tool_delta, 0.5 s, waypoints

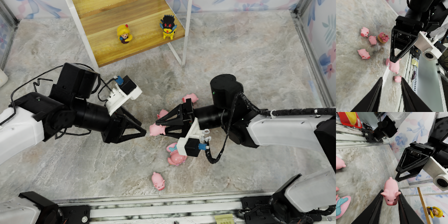R -16 577 245, -96 24 -12, -27 -84 47, 28. L -76 561 235, 81 58 1, 38 -51 -77, 41. Camera 701, 0 89 45, 100 0 0

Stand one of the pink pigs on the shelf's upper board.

R500500500500500500497 L505503494500502503501
